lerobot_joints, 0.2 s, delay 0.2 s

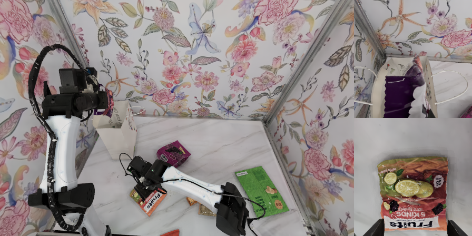R joints 65 131 121 -61 1 13, 219 167 99, 14 28 -95, 79 -61 -6, 67. L joints 8 106 138 -68 2 2, 454 359 410, 81 7 -58, 8 -100 -1, 31. Camera -44 23 834, 69 3 -72, 5 -100 0
{"right_j1.pos": 65.3, "right_j2.pos": 130.9, "right_j3.pos": 120.7, "right_j4.pos": -61.4, "right_j5.pos": 1.0, "right_j6.pos": 13.3, "right_grip.pos": 71, "left_j1.pos": 7.6, "left_j2.pos": 106.0, "left_j3.pos": 138.4, "left_j4.pos": -68.5, "left_j5.pos": 2.2, "left_j6.pos": 2.4, "left_grip.pos": 33}

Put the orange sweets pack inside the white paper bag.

{"right_j1.pos": 66.3, "right_j2.pos": 132.5, "right_j3.pos": 121.1, "right_j4.pos": -62.3, "right_j5.pos": 3.3, "right_j6.pos": 11.0, "right_grip.pos": 71, "left_j1.pos": 8.0, "left_j2.pos": 107.2, "left_j3.pos": 138.9, "left_j4.pos": -68.6, "left_j5.pos": 2.5, "left_j6.pos": 2.1, "left_grip.pos": 30}
